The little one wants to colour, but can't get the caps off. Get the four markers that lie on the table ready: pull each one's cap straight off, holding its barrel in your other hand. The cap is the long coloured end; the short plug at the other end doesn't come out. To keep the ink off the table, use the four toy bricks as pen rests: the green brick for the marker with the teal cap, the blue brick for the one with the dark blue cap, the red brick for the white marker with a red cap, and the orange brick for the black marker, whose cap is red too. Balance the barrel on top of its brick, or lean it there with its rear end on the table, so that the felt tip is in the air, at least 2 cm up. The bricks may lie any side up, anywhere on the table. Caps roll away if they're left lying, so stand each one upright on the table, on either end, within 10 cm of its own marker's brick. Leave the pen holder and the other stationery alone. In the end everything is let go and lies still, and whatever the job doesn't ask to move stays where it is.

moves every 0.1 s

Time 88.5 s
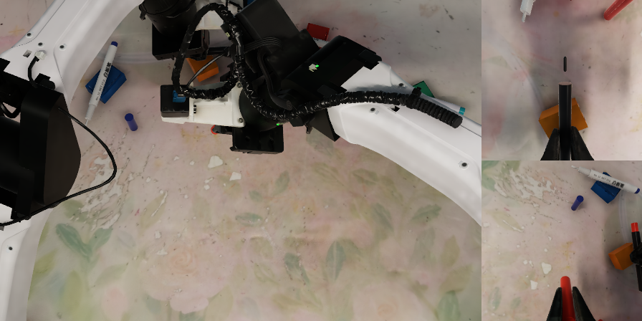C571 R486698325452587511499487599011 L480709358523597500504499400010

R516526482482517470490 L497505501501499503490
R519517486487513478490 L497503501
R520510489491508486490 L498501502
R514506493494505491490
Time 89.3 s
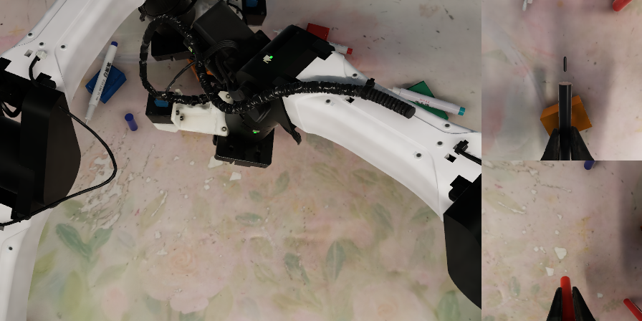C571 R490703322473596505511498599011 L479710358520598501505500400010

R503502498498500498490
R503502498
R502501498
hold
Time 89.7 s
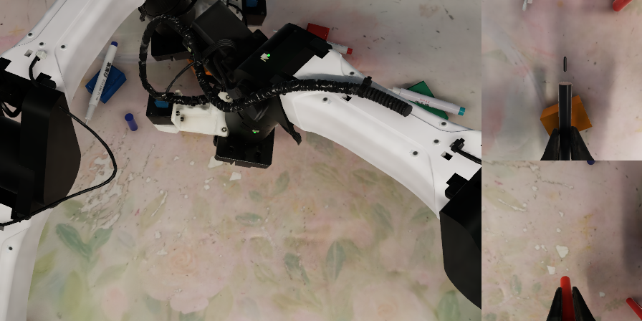C571 R490703321474597503511500599011 L479710358520598501505500400010

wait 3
L501502499
L501503498499500500490
L500505498
L500507499
L500507499499499500524
L501505500499499499524
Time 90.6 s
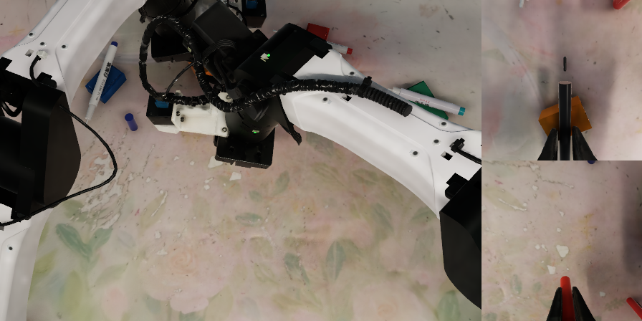C571 R490703321474597503511500599011 L479711358520598501505500400023

L501505500500499499519
L500504499
L501504499
hold
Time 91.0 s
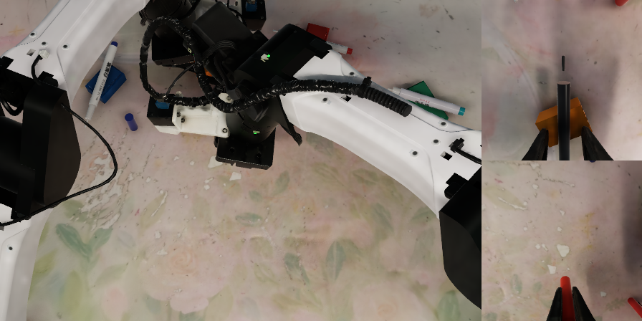C571 R490704321475597503511500599011 L479712358520598500506499400033

L501493500
L500487500
L498477500
L497467500
L488464497
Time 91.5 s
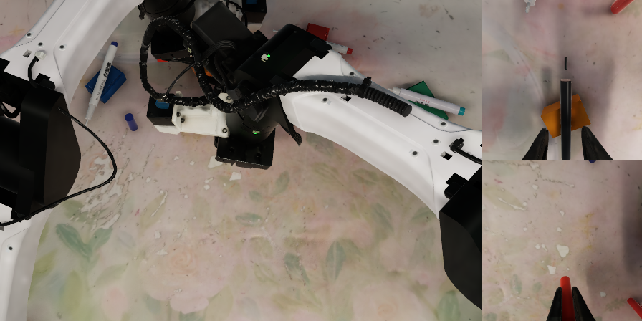C571 R490704321475597503511500599011 L479708359521598502506500400033

L477468492
L455467485
L439458482
R499499504 L430448480
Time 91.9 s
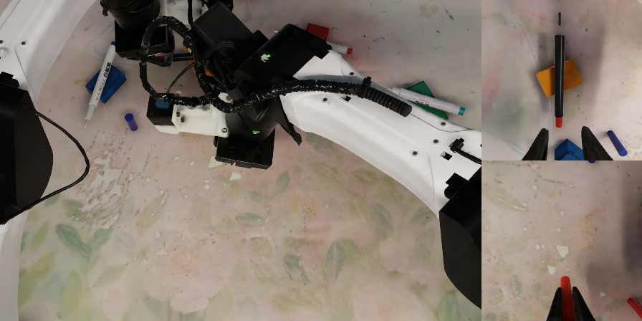C571 R490704321475597503511500599011 L469704356519598498508497400033

R497500508 L428446479503503499500
R491500524 L431450473502505499500
R484502538 L434457466500506499500
R483506546 L450469456499506499500
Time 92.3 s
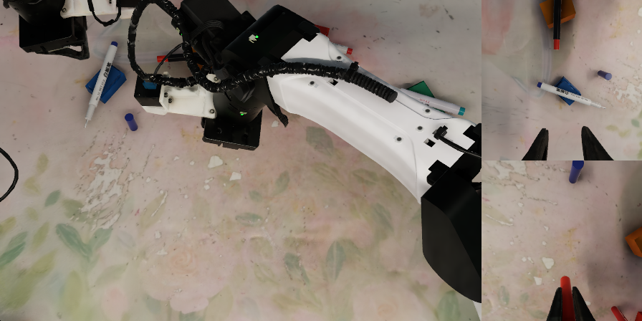C571 R485702330472596506511497599011 L442689351520598502511500401033

R488510543497499498490 L466477450499506499500
R495516526496499497490 L486484458499507499500
R499520511495498497490 L499487473501506499500
R504522498495498496490 L502490488502505498500
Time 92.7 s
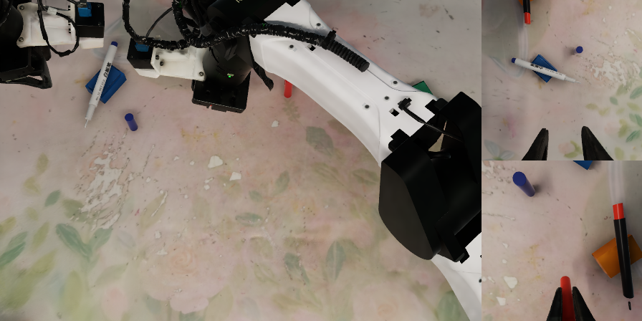C571 R483707341474596506513497599011 L435686340519598499509497400033

R502520497496498498490 L502494492501503498500
R500513498497498499490 L502492496502503498500
R500510498 L503491497503503499500
R500509498 L502491497503503499500
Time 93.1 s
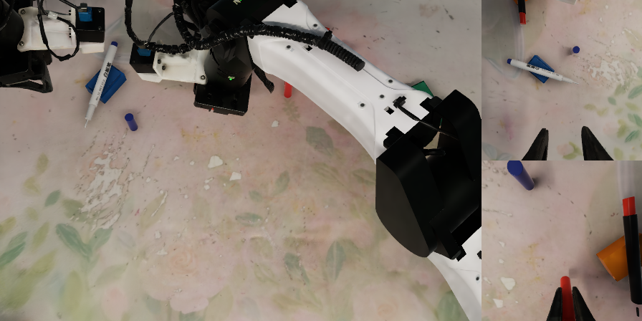C571 R484709340475597505512498599011 L435687339520598499508497400033

R499509498 L502491497502502499500
R499509498 L501491497
R500509498 L501493497
R500507498 L501496498
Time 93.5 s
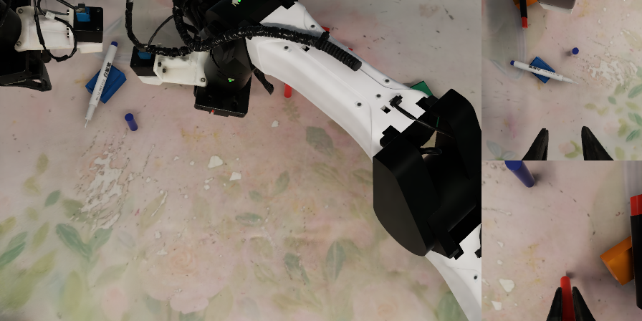C571 R484711340475597503512500599011 L435685339521598501506499400033

R499503499 L501498498
hold
hold
hold
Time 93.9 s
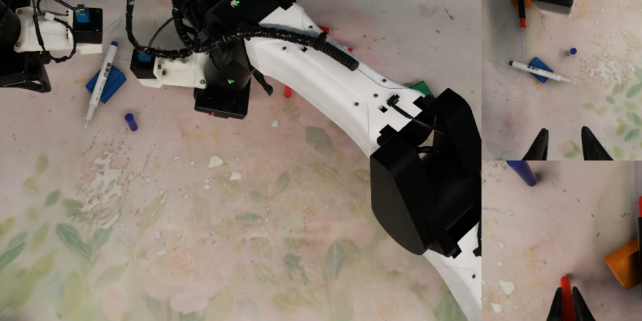C571 R483711340475597502511501599011 L435684338521598500506499400033

hold
hold
hold
hold
